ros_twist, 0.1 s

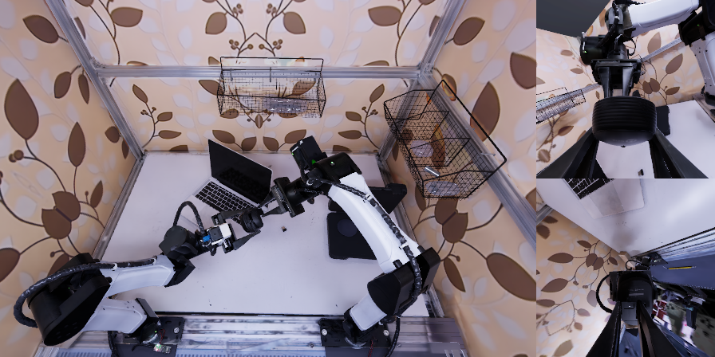R 237 -39 307, -10 77 -63, -79 -44 -42, 17. L 215 -3 283, 30 -92 26, -81 -39 -44, 57. Camera -130 -58 888, 63 2 -77, 1 -100 -1

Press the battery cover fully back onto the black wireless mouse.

right_twist: {linear: {x: -0.001, y: 0.003, z: -0.001}, angular: {x: 0.00, y: 0.00, z: 0.00}}
right_gripper: {position: 0.011}
left_twist: {linear: {x: -0.002, y: 0.004, z: 0.011}, angular: {x: -0.01, y: -0.02, z: 0.00}}
left_gripper: {position: 0.016}
